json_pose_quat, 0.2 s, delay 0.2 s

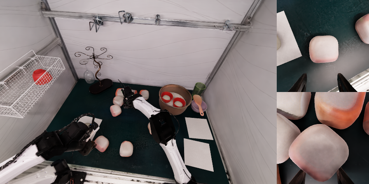R 498 39 42, 52 15 -84, 26 -97 -1, 49. L 152 198 115, 41 -24 -88, -48 -88 1, 51. Camera -91 -58 804, 69 4 -72, 10 -99 4
{"right": {"position": [0.498, 0.039, 0.042], "rotation": [0.041, -0.951, -0.123, -0.280], "gripper": 0.049}, "left": {"position": [0.152, 0.198, 0.115], "rotation": [0.066, 0.940, -0.239, 0.235], "gripper": 0.051}}

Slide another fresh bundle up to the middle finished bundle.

{"right": {"position": [0.502, 0.035, 0.034], "rotation": [0.032, -0.952, -0.120, -0.279]}, "left": {"position": [0.145, 0.198, 0.099], "rotation": [0.057, 0.943, -0.254, 0.207], "gripper": 0.050}}
